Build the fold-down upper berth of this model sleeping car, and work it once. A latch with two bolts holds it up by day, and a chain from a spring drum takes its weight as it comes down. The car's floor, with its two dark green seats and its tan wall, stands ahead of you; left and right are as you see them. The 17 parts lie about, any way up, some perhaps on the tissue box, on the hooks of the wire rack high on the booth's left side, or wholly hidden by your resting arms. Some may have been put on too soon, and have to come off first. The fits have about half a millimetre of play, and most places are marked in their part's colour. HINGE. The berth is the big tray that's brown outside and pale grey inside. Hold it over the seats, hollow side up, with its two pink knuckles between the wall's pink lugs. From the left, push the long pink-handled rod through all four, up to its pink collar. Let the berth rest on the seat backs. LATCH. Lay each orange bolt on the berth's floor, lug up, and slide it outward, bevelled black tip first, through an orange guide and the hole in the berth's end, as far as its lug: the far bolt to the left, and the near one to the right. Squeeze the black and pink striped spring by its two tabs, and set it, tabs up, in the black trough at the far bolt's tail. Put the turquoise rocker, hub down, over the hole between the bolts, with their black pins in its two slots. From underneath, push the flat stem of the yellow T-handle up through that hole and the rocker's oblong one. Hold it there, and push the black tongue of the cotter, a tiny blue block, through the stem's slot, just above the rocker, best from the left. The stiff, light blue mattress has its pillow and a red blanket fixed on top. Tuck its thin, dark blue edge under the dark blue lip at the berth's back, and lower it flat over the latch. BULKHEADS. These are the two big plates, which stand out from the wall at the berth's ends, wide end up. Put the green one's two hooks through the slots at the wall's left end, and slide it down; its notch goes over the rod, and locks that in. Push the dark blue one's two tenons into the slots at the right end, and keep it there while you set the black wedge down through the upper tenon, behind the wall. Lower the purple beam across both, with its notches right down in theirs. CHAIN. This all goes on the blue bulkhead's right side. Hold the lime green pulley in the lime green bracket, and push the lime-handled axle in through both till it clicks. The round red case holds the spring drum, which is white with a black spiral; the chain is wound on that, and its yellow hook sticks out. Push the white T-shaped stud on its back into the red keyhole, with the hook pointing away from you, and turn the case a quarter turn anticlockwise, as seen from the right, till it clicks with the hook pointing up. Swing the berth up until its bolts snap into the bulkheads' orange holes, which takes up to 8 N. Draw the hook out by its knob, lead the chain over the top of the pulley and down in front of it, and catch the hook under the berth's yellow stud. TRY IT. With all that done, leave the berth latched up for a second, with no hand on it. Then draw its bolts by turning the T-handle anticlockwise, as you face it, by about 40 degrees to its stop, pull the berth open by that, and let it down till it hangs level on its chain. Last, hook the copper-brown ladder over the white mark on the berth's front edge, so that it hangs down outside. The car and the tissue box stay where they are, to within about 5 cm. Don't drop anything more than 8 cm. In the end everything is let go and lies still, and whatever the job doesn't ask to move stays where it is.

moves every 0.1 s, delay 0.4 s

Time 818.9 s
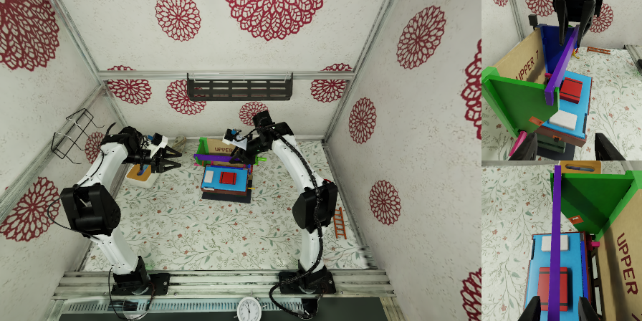C550 R491652385425565510512499599029 L442650381595529512513500401047

R500503488494496500500
R497505490494497501500
R496502492496497501500
R496499492497497502500
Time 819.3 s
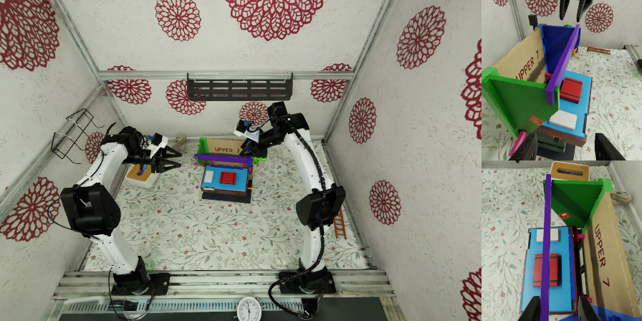C550 R501643386425564514514494599029 L442650381595529512513500401047

R496499493498498502500
R497498496
R498499498
hold
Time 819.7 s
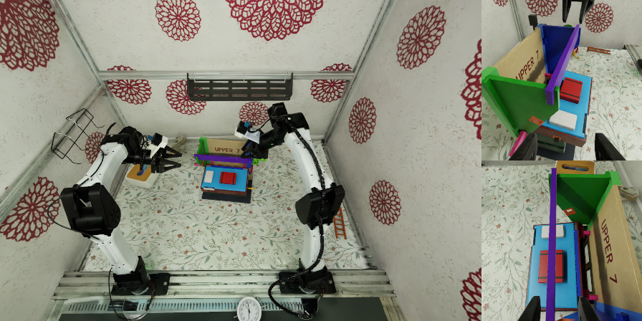C550 R501644385425565510512498599029 L442650381595529512513500401047

hold
hold
R515498500500504497514
R530495501500508494514
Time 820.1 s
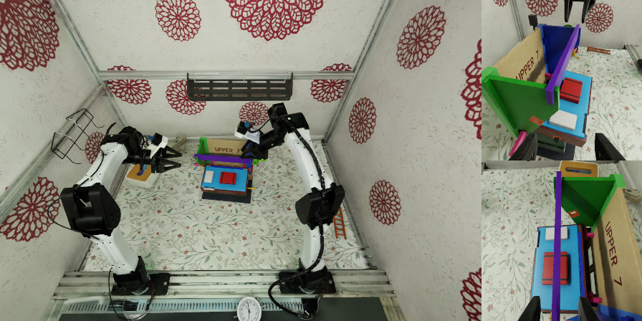C550 R501644384424564509511499599029 L442650381595529512513500401047

R533494501501509493508
R544493502502511491500
R548492501504512489500
R550491499505512488500
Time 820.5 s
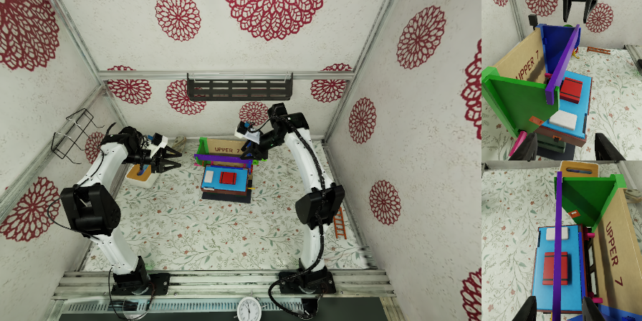C550 R501644384424564508511501599039 L442650381595529512513500401047

R552494498505513487500
R552500498504512487500
R553507499502513487500
R552512500501512487500
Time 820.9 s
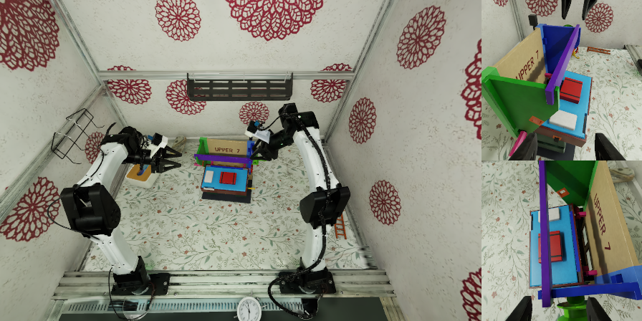C550 R513645385429569514522503598043 L442650381595529512513500401047

R552515501501512486500
R551514501502512486500
R550514502503511486500
R550514503503511486500
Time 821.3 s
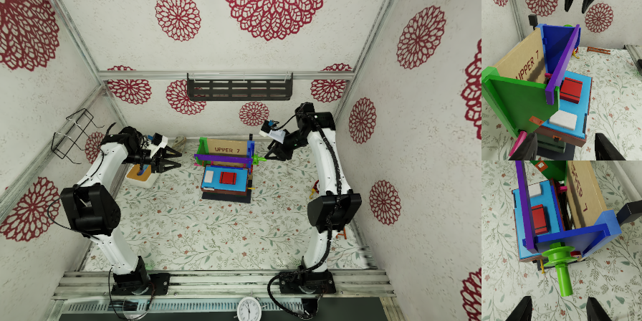C550 R527645386438575523534499594043 L442650381595529512513500401047

R550515504503511486500
R550516504503511486500
R550517504503510486500
R549516504503510486500
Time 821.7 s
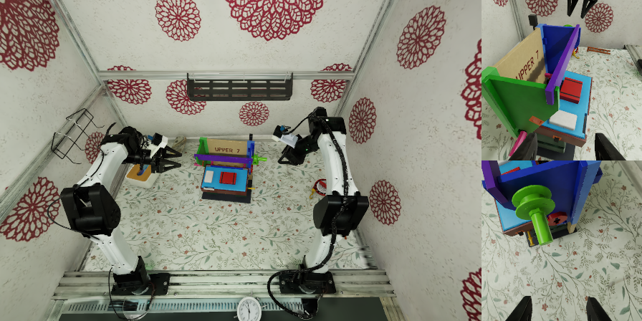C550 R541652385448581527544499590043 L442650381595529512513500401047

R536508504504507489500
R536509503503507489500
R538511503503508489500
R545517502501509488500
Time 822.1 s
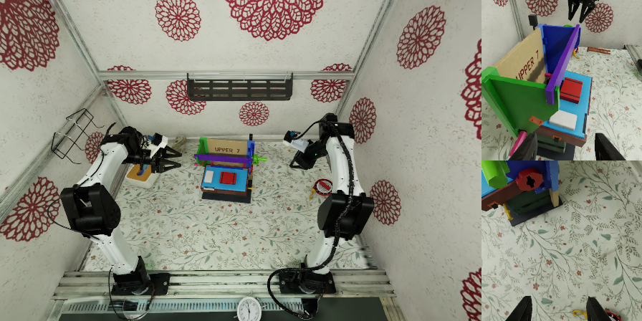C550 R555659386458586529553497585043 L442650381595529512513500401047

R536511502502507489500
R536512503502507489500
R537517504501507489500
R543523503500509488500
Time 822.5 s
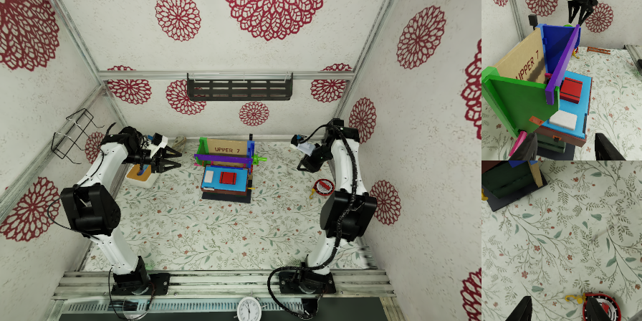C550 R564665387465589531559495581043 L442650381595529512513500401047

R536516503500507489500
R535519504500506489500
R536523505499507489500
R542533504497508489500
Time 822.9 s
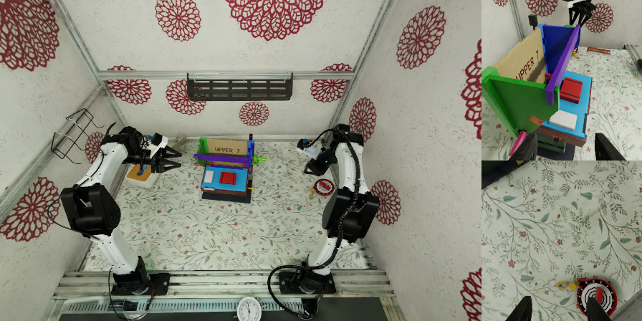C550 R573671387473591532564493576043 L442650381595529512513500401047

R535526503497507491500
R535527504498506491500
R536528504498506491500
R538531503497507490500
